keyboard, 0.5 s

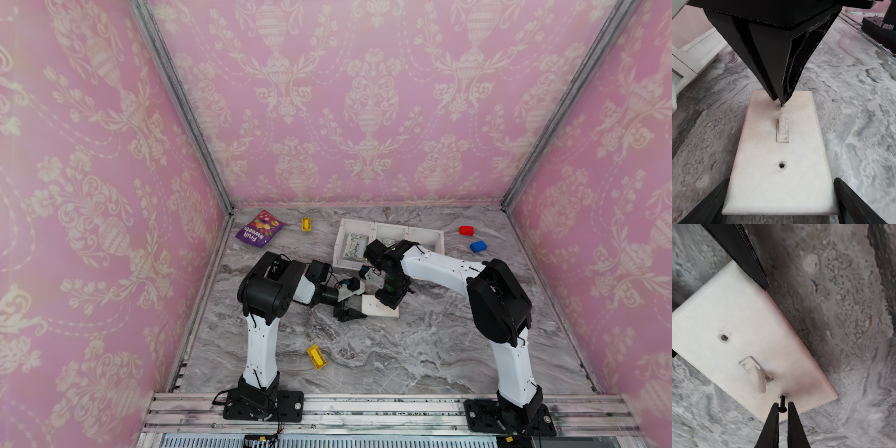R 143 849 411, 2 100 -3, 63 1 78, 5. L 61 874 417, 93 36 -9, -8 -3 -100, 70. Camera 897, -2 76 65, 100 3 0

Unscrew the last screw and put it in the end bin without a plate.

R> d1 r3 x5 L> x22
